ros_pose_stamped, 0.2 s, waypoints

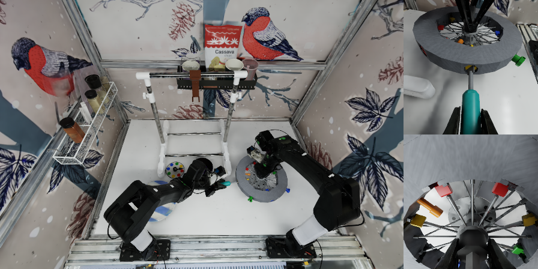R 288 -213 132, 3 0 -100, 57 -82 2, 32. L 246 -29 108, 14 -88 -46, -98 -20 8, 21. Camera -93 87 894, 63 -2 -77, -1 -100 1
right_pose: {position: {x: 0.2876, y: -0.2134, z: 0.1317}, orientation: {x: 0.954, y: 0.299, z: 0.012, w: 0.006}}
right_gripper: {position: 0.0321}
left_pose: {position: {x: 0.2463, y: -0.0293, z: 0.1080}, orientation: {x: 0.674, y: -0.523, z: 0.380, w: 0.357}}
left_gripper: {position: 0.0208}

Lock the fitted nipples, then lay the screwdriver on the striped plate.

right_pose: {position: {x: 0.2861, y: -0.2113, z: 0.1304}, orientation: {x: 0.953, y: 0.304, z: 0.008, w: 0.001}}
right_gripper: {position: 0.0000}
left_pose: {position: {x: 0.2457, y: -0.0267, z: 0.1083}, orientation: {x: 0.637, y: -0.567, z: 0.452, w: 0.263}}
left_gripper: {position: 0.0000}
